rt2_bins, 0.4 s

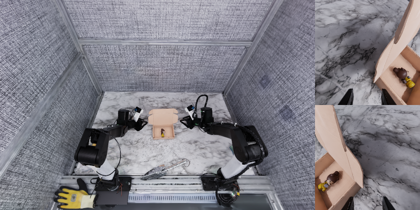R 379 -127 99, 47 73 -50, 71 -65 -27, 36. L 368 148 91, 50 -69 -52, -65 -70 30, 37. Camera -129 60 881, 64 -1 -77, 0 -100 1

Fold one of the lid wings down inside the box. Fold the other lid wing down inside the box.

0 128 128 128 129 129 129 157 128 128 128 127 128 128 151
